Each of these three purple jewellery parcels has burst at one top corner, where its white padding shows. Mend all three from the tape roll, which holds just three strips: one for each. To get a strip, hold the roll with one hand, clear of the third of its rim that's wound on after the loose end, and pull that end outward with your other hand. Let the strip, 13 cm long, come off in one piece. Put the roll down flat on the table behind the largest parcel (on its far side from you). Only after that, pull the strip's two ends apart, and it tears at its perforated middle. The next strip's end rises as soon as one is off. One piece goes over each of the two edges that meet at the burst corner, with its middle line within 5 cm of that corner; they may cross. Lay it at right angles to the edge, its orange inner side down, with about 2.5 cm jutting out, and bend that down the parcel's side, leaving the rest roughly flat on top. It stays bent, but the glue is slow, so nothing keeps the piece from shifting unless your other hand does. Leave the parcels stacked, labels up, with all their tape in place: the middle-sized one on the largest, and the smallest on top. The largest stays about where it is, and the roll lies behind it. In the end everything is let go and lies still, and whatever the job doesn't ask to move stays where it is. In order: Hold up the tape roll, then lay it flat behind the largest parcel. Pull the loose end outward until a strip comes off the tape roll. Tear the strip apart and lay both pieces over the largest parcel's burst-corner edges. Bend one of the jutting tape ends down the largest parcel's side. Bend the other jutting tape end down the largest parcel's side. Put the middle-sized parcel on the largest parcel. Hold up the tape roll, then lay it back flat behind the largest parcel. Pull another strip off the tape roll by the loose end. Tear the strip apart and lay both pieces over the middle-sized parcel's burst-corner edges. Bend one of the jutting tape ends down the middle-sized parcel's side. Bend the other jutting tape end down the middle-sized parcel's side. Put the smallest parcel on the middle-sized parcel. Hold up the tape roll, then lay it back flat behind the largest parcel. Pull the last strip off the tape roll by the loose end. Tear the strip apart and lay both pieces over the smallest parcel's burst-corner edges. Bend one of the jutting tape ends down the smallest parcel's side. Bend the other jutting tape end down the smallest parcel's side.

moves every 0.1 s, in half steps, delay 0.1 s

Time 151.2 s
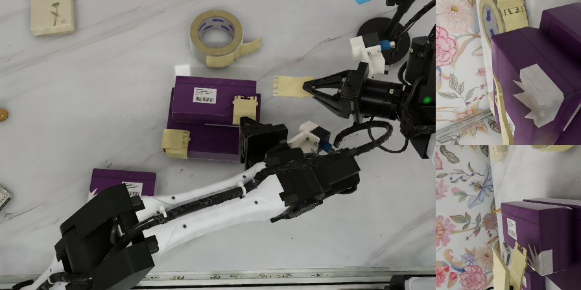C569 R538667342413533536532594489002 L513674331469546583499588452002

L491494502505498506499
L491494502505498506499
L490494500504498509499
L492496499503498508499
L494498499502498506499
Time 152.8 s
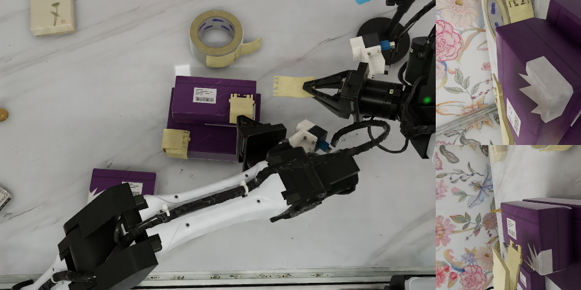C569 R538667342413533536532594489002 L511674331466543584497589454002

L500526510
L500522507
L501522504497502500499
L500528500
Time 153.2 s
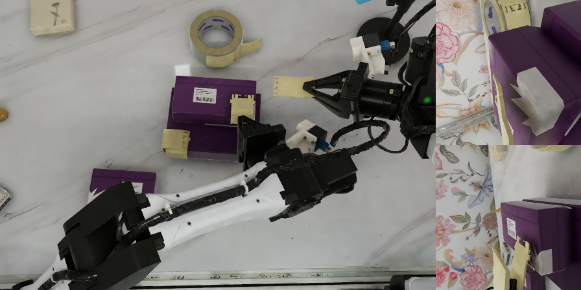C569 R538667342413533536532594489002 L512676332467543584498589454002

L499528498
L499524498
L499520498
L497518500
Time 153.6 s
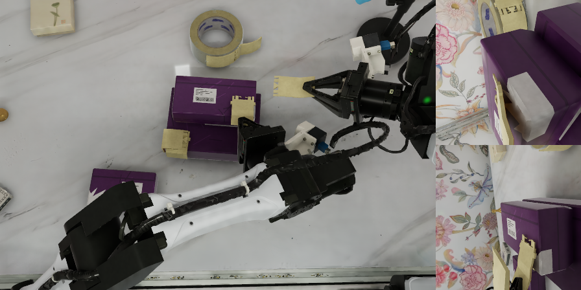C569 R538667342413533536532594489002 L512678332467543584498589454002

L496516498
L496514498
L499508498
hold
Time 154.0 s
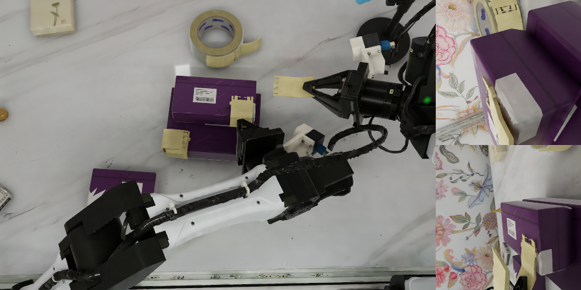C569 R538667342413533536532594489002 L512680332467543584497589454002

hold
hold
L500502500499500498528
L500500500499500498528
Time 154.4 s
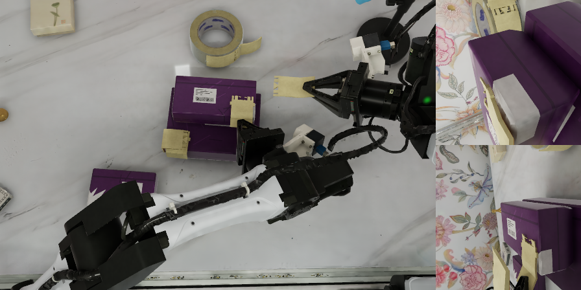C569 R538667342413533536532594489002 L512680332467543584496588453006

L500496493500500500519
L500490487
L499486481
L501484477
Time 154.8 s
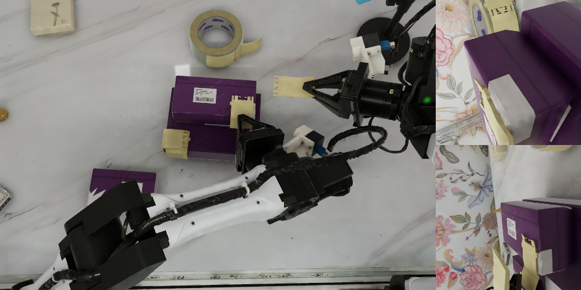C569 R538667342413533536532594489002 L511680332467544584496588453028

L499482476
L503478473
L504476472
L505474474
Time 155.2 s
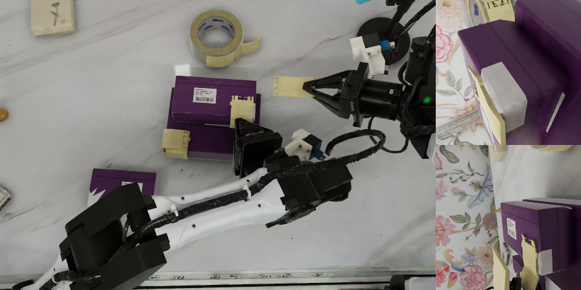C569 R538667342413533536532594489002 L510680330466544583495588452028

L503472478504500495500
L505472484505500494500
L506472488505500494500
L506472491505500494500
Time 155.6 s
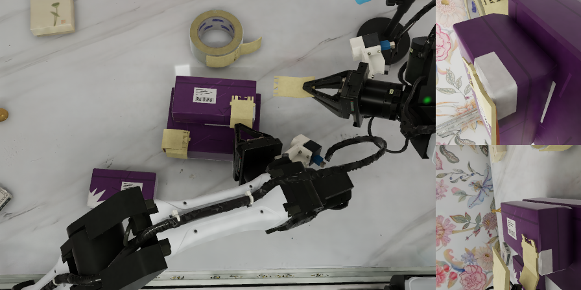C569 R538667342413533536532594489002 L510680328465544583494587452028

L507472492505500494500
L508472491505502494500
L510472493505502494500
L508474494505502494500
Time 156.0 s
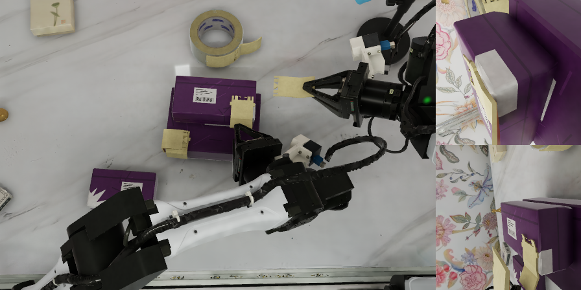C569 R538667342413533536532594489002 L510680327465544583495587452028

L505476496505500494500
L500478500504500495500
L498484501
L498490501
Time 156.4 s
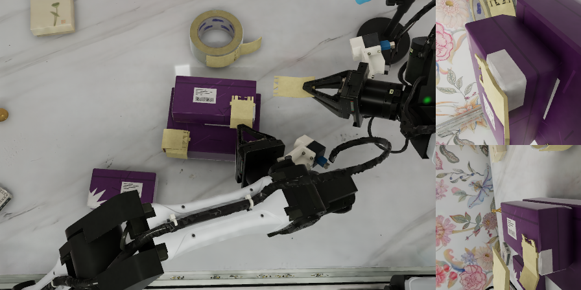C569 R538667342413533536532594489002 L511678326467544584497588453028

hold
hold
hold
hold
hold
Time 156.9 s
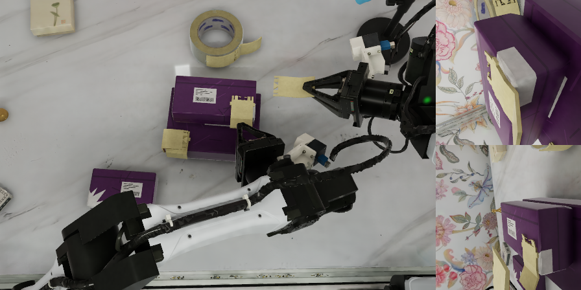C569 R538667342413533536532594489002 L511677326467544584498588453028

hold
L500504500
L500504500
L500504500
L500504500
L500504500
L500504500
L500504500
L500504500
L500504500
L500504500
R501502504502504493500 L500492497
R504504509503510488500 L499480496
R513506520508520477500 L498464491499498496500
R521506532512530469500 L498448487498496491500
R533500535517536463500 L496452491496490478500
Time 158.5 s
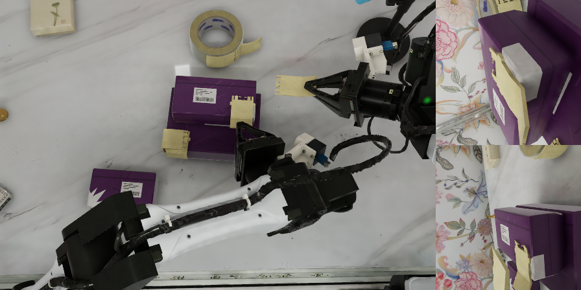C569 R539668343416537540536593488002 L511675326467543584496588453028

R542498536517540460500 L491462494495484466500
R561498535516546461500 L486474495489478456500
R574500532514550462500 L488480497488476447500
R587502523513550468500 L487480500483474443496
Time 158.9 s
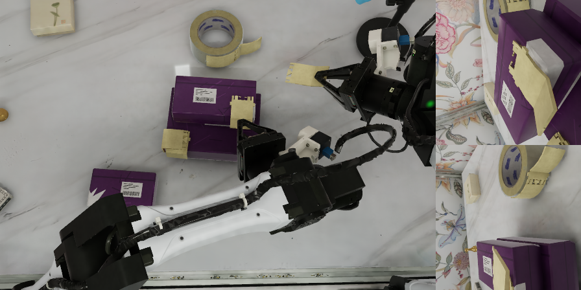C569 R545668348432546557549586488002 L511670325468547582509588453028

R596500516511550472500 L487482502480472440500
R565502504509530486500 L490484503476474441495
R529502499507512500500 L493486498473476443500
R474502492504490509500 L498486497470480445500
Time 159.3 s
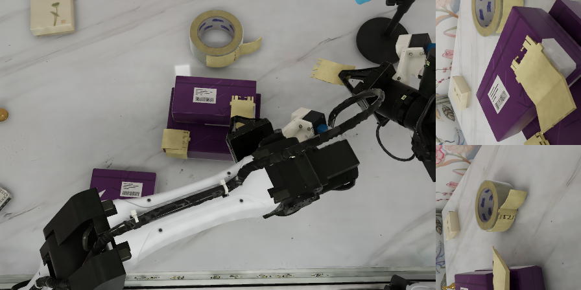C569 R555669349448551569555582481002 L509669326471560574534579449024

R437498492502476516500 L502486496467482445500
R438490496504476515500 L504488495472488456500
R435492496501476514500 L505486494468492457494
R440490497502480513500 L510482493463498457494
